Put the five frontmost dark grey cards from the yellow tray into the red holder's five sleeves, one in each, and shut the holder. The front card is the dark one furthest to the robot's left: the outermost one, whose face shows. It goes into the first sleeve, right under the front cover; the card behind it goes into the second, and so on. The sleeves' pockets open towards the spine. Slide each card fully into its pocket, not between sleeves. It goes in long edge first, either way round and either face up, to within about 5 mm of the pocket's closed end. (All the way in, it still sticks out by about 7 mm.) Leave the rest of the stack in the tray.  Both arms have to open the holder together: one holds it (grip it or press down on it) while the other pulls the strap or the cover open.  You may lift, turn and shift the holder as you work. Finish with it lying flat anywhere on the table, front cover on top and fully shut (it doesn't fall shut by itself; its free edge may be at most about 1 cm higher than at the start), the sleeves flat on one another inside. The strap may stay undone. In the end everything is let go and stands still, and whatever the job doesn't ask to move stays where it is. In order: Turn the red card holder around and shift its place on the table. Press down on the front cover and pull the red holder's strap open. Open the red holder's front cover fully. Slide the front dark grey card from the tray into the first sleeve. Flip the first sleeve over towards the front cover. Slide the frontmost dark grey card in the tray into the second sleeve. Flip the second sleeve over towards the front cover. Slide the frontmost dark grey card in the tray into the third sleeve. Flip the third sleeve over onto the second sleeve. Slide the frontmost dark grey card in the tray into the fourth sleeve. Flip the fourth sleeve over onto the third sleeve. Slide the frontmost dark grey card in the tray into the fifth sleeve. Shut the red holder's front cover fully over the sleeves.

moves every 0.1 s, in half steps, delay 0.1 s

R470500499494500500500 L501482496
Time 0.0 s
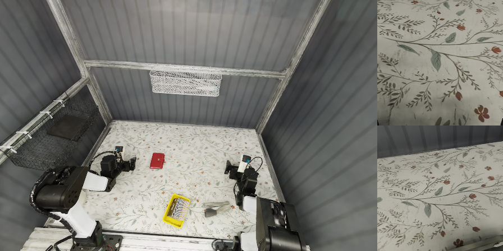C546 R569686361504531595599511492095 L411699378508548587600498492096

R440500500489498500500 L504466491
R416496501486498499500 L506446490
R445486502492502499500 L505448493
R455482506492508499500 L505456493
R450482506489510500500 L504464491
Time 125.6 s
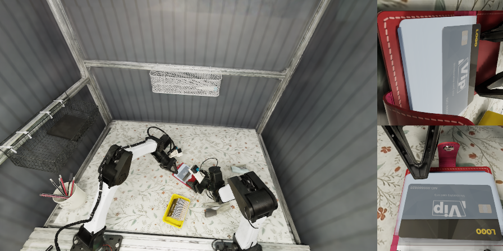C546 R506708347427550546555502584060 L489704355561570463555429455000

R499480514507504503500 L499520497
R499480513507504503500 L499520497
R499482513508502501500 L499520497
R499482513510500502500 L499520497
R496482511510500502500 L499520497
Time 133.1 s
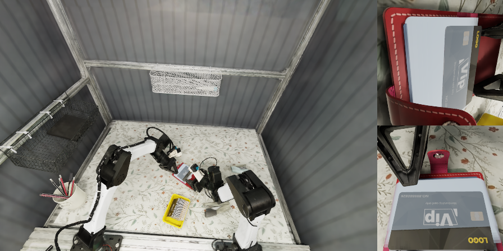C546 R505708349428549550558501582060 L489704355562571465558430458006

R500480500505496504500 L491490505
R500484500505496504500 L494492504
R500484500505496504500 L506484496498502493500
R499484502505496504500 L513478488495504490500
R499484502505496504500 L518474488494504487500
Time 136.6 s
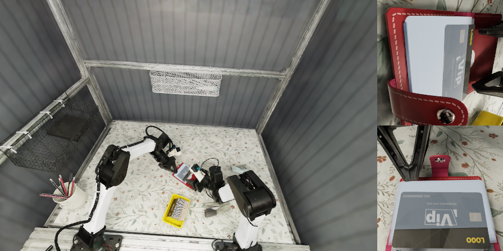C546 R506707349426546550556500583060 L488702355561571466558430458006

hold
hold
L496502499
L496502499
L496502499
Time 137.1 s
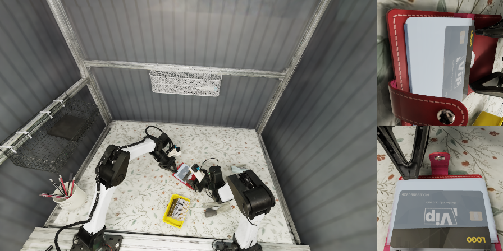C546 R505707349426546549556501583060 L488702355561571466559430459006

hold
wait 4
L497506501
L497510501
L497512501
L499514502
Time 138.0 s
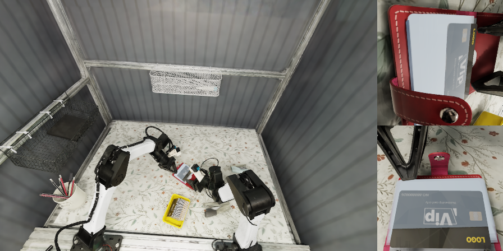C546 R506707349427546549556501583060 L487703355561572467559430459006

L499516502
L499516502
L498518499
L498520499
L498522499
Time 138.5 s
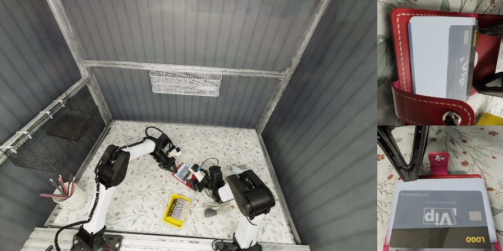C546 R506708349427546550556500583060 L488703355561572467559431458006

L498524499
L498524499
L496526499
L496526499
L496524499
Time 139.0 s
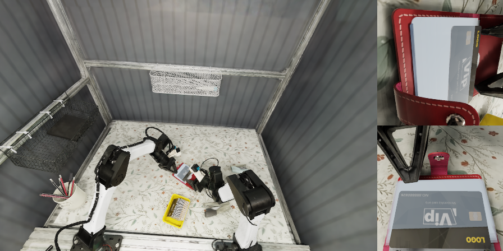C546 R506708349427546550556500583060 L488704355562572468558431458006

L496524499
L496522499
L496522499
L496522499
L496522499
L496522499
L496520499
L499516497
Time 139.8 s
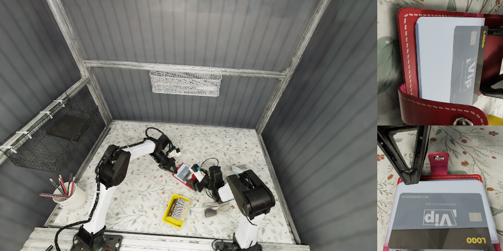C546 R506708349427546550556500583060 L487705355562572467558430458006

L499514497
L499512497
L499512497
L499512497
L498512499
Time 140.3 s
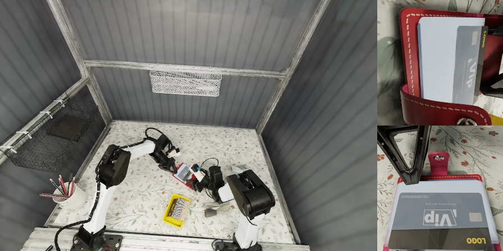C546 R506708349427546550556500583060 L487705355563570467557429459006

L496512500
L496512500
L496512500
L496512500
L496512500
R497500503 L496512500
R494500504 L496512500
R493500506 L496512500
R493504506 L496512500
R490506505 L496512500
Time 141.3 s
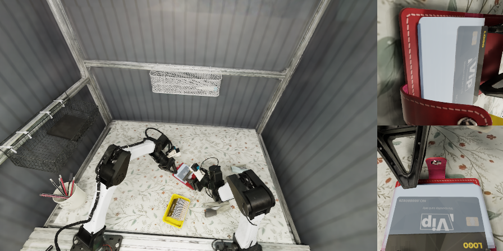C546 R505707350427546550556500583060 L487705355563570467557429459006

R488508502 L496512500
R487508501 L496512500
R487506501 L496512500
R484506502 L496512500
R481506503 L496512500
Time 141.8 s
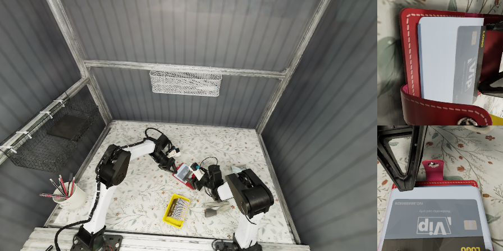C546 R505707351427546551557499582060 L487705355563570467557429459006

R481506503 L496512499
R484506502 L498512499
R485506500 L498512499
R485506500 L498512499
R485506500 L499510497
R487506499 L499510497
R487506499 L499510497
R487506499 L499510497
R487506499 L499510497
R487506499 L499510497
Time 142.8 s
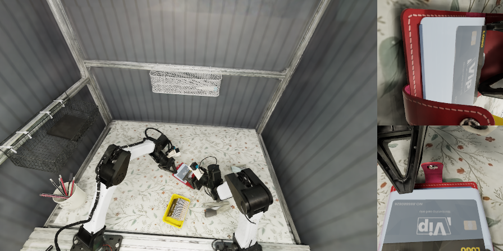C546 R504707352427546551557499582060 L487705356563570467557429459006

R488506497 L499510497
R490506498 L499510497
R490506498 L499510497
R490506498 L499510497
R490506498 L499510497
R490506498 L499510497
R490506498 L499510497
R491506496 L499510497
R493504495 L499510497
R498500495 L499510497
R500498494 L499510497
R503496493 L499510497
R504496491493498495500 L499510497
R504496489489498489500 L499510497
R505498487487498484500 L499510497
R506500485486496482500 L499510497
R507504483486496482500 L501506496
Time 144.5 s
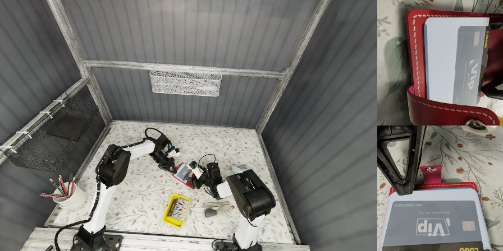C546 R504706352429550549557500582060 L487706356562571467558430459006

R510508480484496481500 L501506496
R508508480487498484500 L501506496
R505506483491498490500 L501506496
R504504484494498493500 L501506496
R503502488 L501506496
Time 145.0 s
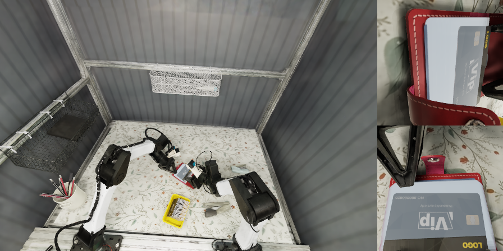C546 R505707351433558545556501583060 L487706356562571467558430459006

R501500492 L501506496
R500498494 L501506496
R500498494 L501506496
R498500493 L501506496
R498500493 L501506496
R498500493 L501506496
R500500494 L501506496
R500500494 L501506496
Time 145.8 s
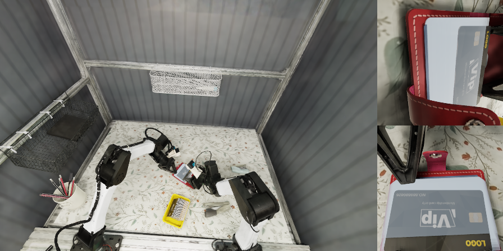C546 R505708351433559545556501583060 L487706356562571467558430459006

R500500494 L501506496
R500500494 L501506496
R501498496 L501506496
R501496496 L501506496
R501496498 L501506496
R501496498 L501506496
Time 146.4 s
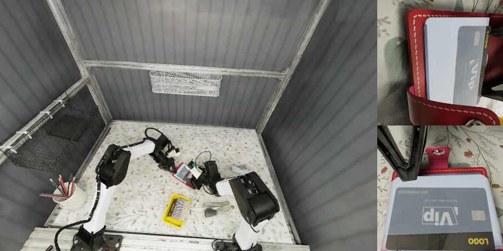C546 R505708350433560544555501583060 L487706356562571467558430459006

L501506496
L501506496
L501506496
L501506496
L501506496
R497502501 L501510496
R492502503 L501514496
R490504505 L501514496
R489504506 L501514496
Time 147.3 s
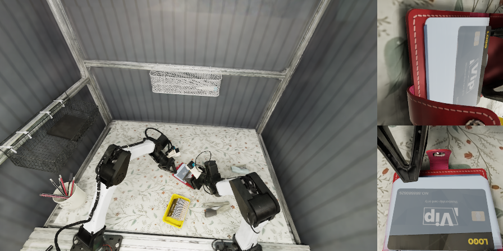C546 R504708350433560544555501583060 L487706356562571467558430459006

R489504511 L501514496
R489504513 L501514496
R488506515 L501512496
R488510515 L501512496
R489508513 L501514496
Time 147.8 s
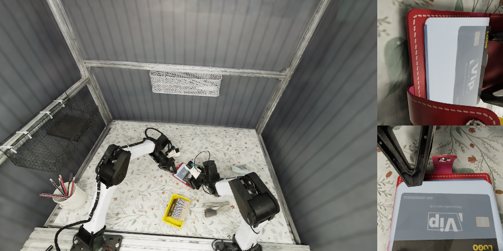C546 R503707350433560544555500584060 L487706356563571467558430459006

R489510513 L501514496
R490510509 L502512494
R490510509 L502512494
R490510509 L502512494
R490510509 L502512494
R490508509 L502512494
R490510509 L502512494
R491510507 L502512494
R491510507 L502512494
R491508507 L502512494
R493510508 L502512494
R493510508 L502512494
R491510507 L502512494
R491508507 L502512494
R493510508 L502512494
R498506506 L502512494
R501504503 L502512494
R504502501 L502512494
R507500498 L502512494
R512496498 L502512494
R514496497 L502512494
R512496496500500504508 L502512494
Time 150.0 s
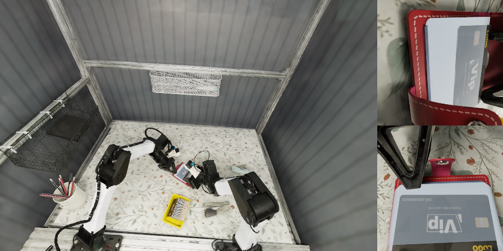C546 R503707351433560544555500584060 L487706356562571467558430459006

R510496495505498509508 L502512494
R509496495508498514513 L502512494
R506498496509498516509 L502512494
R503498499510496517513 L502512494
R503500499508498518509 L502512494
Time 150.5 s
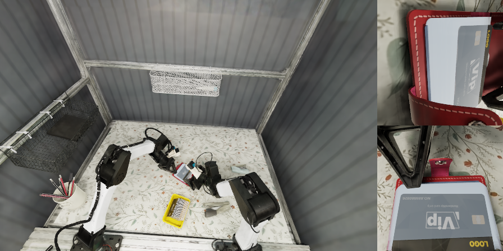C546 R504706351430555546555499584078 L487706356562571467558430459006

R503504497508498518513 L502512494
R503502497508498518509 L502512494
R503502499507498516505 L502512494
R503500499505498510500 L502512494
R503500497502498507500 L502512494
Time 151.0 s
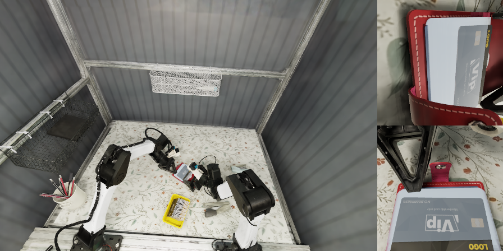C546 R503706351426547548554499584093 L487706356562571467558430459006

R504502495 L502512494
R507508494 L502512494
R507510494 L502512494
R502510494 L502512494
R501504496 L502512494
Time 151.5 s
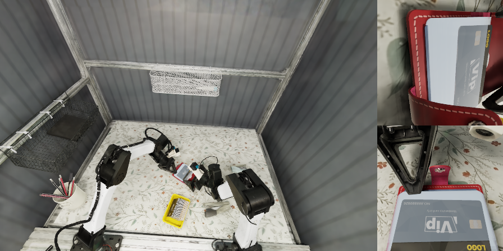C546 R504706351424545548553500585093 L487706356562571467558430459006

L502512494
L502512494
L502512494
L502512494
L502512494
R497502503 L502512494
R496502505 L502512494
R493504508 L502512494
R492504510 L502512494
R490502513 L502512494
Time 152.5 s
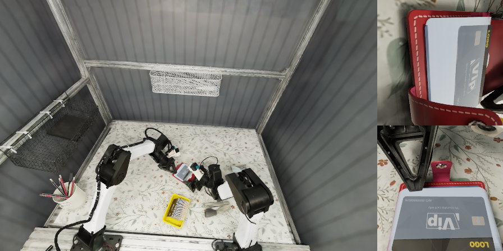C546 R504707350424545547553501585093 L487706356562571467558430459006

R488498519503504499500 L502512494
R488494519 L502512494
R489492517 L502512494
R492492516 L502512494
R492492516 L502512494
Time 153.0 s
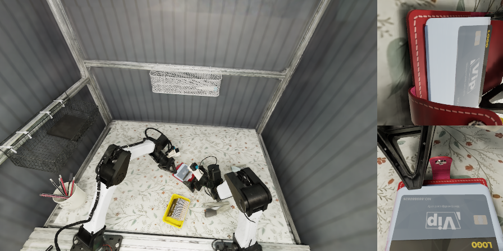C546 R503708351424546547554503584093 L487706356562571467558430459006

R492492516 L502512494
R492492516 L502512494
R493494512 L502512494
R497498507 L502512494
L502512494
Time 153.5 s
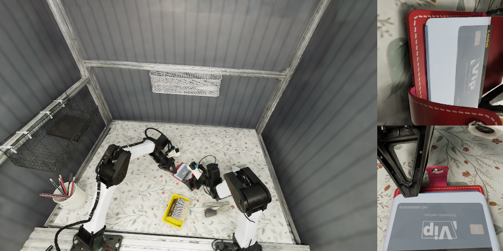C546 R502707352425545548554501584093 L487706356562571467558430459006

L502512494
L502512494
L502512494
L502512494
L502512494
R498498499 L502512494
R496498499 L502512494
R496500499502498501500 L502512494
L502512494
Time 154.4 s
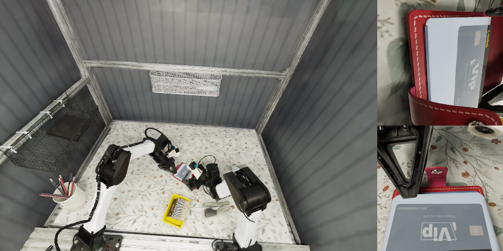C546 R502707353425545549555500584093 L487706356562571467558430459006

L502512494
L502512494
L502512494
L502512494
L502512494
L502512494
L502512494
L502512494
L502512494
L502512494
L502512494
L502512494
R499500497499500502495 L502512494
R501500498500500500495 L502512494
